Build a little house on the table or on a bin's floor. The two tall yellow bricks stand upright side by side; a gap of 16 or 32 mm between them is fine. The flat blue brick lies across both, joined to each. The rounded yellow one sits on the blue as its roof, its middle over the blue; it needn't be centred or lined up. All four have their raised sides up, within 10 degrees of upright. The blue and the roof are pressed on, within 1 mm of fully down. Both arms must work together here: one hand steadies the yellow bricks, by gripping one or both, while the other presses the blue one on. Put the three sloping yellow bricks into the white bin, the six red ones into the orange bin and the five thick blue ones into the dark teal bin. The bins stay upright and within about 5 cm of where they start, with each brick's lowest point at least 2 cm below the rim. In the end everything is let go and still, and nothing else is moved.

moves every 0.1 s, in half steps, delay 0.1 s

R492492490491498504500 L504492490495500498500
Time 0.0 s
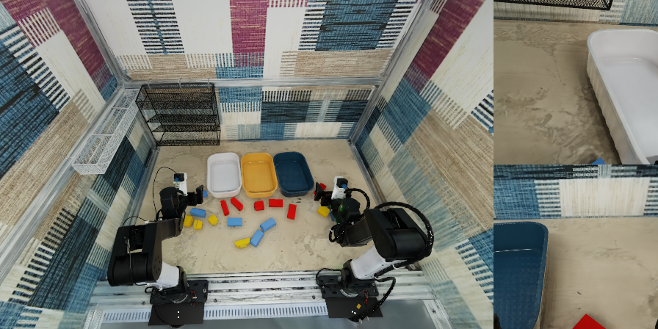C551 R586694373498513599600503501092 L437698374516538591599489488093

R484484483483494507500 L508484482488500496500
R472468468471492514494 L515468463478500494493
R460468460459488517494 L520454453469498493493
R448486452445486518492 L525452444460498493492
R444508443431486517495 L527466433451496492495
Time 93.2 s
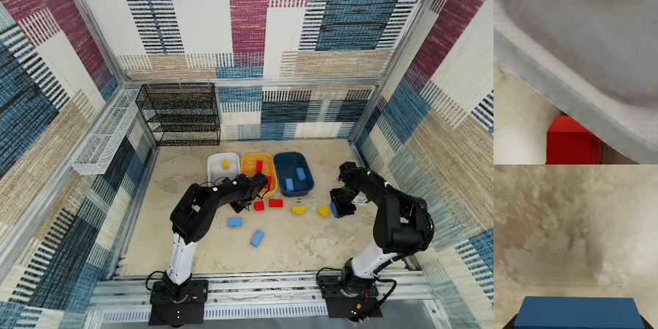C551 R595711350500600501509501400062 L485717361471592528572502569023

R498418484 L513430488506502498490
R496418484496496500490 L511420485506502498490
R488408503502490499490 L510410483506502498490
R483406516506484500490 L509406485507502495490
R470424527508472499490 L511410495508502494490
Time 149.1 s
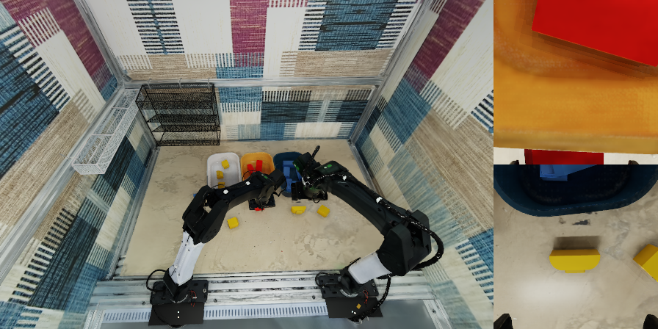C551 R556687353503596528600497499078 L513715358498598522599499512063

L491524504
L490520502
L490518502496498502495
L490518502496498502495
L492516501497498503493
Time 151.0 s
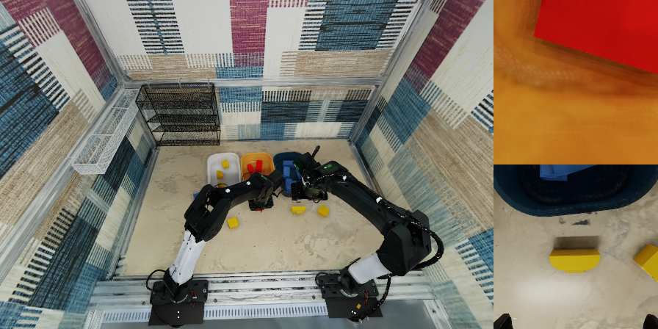C551 R556687353503596528600497499078 L511719359497598520599501512042

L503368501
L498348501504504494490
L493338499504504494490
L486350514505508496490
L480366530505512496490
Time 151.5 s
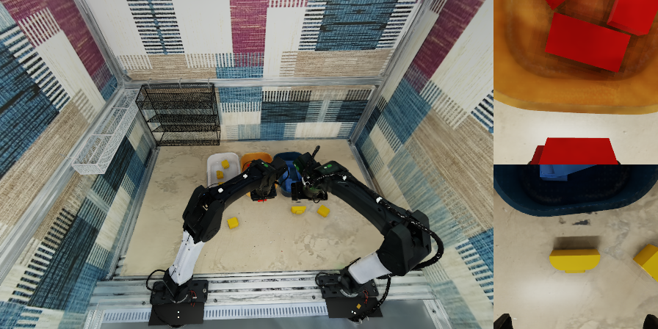C551 R556687353503596528600497499078 L513698361499597523599498511042

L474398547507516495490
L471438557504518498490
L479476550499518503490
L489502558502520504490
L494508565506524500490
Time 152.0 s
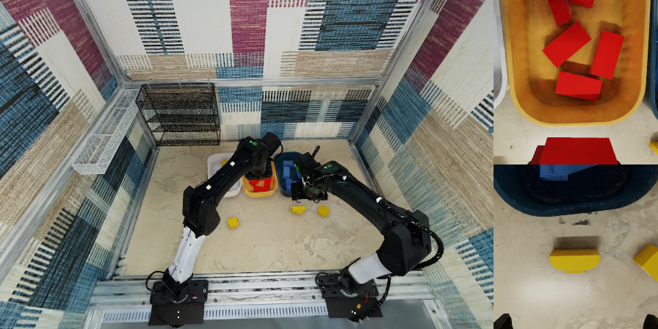C551 R556687353503596528600497499078 L510680374505595530600493505042

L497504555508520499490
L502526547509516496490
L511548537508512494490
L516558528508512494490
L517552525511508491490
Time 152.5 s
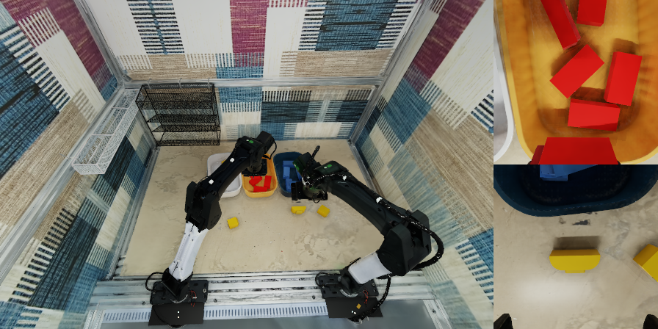C551 R556687353503596528600497499078 L506690381504596528600497497042

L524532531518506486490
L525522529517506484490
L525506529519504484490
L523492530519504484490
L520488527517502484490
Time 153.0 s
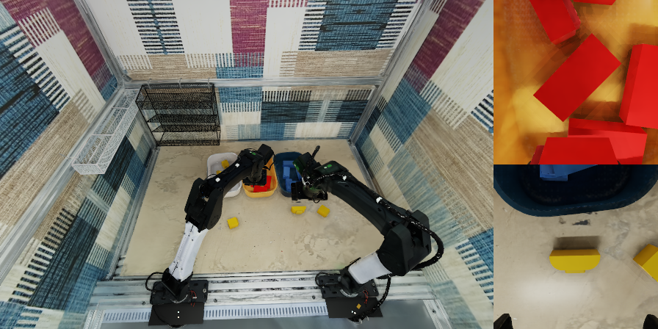C551 R556687353503596528600497499078 L507707382504596527600498494042

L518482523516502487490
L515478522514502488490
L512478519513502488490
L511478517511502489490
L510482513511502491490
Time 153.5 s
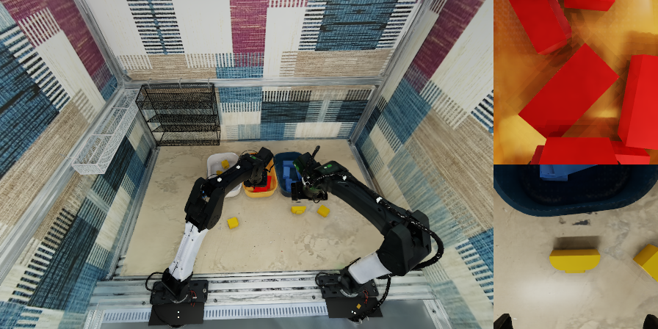C551 R556687353503596528600497499078 L509710384506595530600496493042

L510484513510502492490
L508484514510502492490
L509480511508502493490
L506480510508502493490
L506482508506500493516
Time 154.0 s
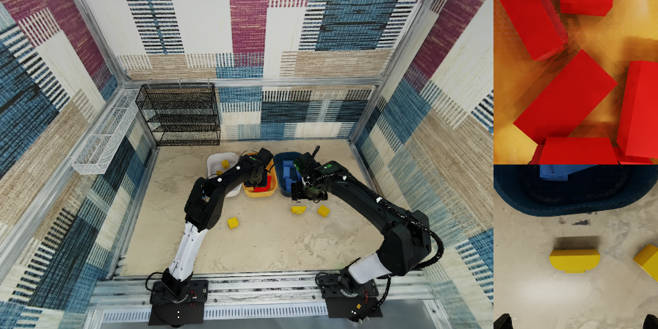C551 R556687353503596528600497499078 L509712385507594532600495493042

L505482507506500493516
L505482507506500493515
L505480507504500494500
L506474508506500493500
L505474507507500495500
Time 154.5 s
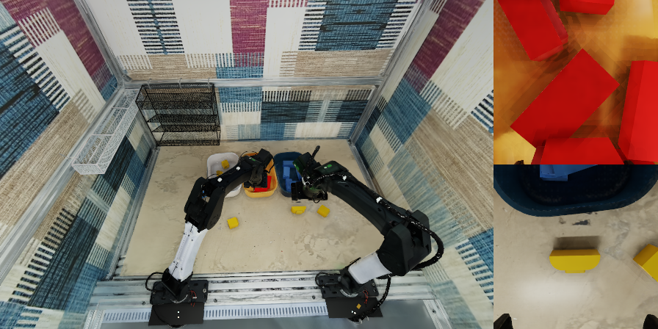C551 R556687353503596528600497499078 L509713385508594532600494492057

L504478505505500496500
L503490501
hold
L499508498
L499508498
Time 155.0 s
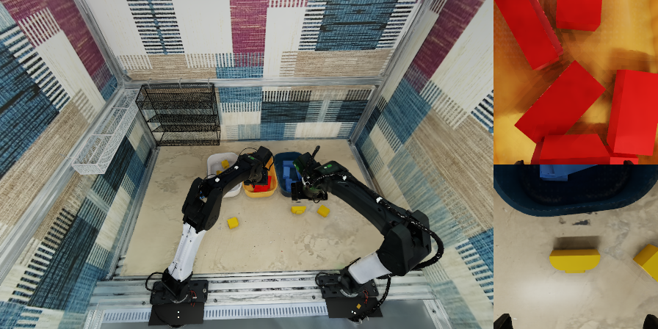C551 R556687353503596528600497499078 L510708386511593535599491492057

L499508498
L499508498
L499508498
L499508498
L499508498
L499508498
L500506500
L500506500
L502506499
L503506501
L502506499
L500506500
